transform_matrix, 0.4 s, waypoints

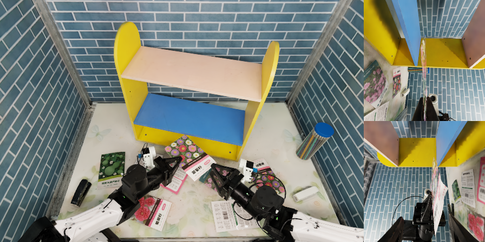R 204 -58 223, 71 70 0, 1 0 -100, 58. L 258 64 204, 66 -75 -8, 6 -5 100, 4. Camera -123 61 882, 64 -1 -77, -1 -100 1
right matrix: 0.699 0.011 0.715 0.204 -0.715 -0.005 0.699 -0.058 0.011 -1.000 0.004 0.223; gripper: 0.058
left matrix: 0.753 0.060 0.655 0.258 0.658 -0.050 -0.752 0.064 -0.012 0.997 -0.078 0.204; gripper: 0.004

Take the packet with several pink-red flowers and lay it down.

right matrix: 0.694 -0.007 0.720 0.191 -0.720 -0.012 0.694 -0.072 0.004 -1.000 -0.014 0.216
left matrix: 0.985 0.046 0.165 0.182 0.171 -0.355 -0.919 0.036 0.016 0.934 -0.358 0.105; gripper: 0.000
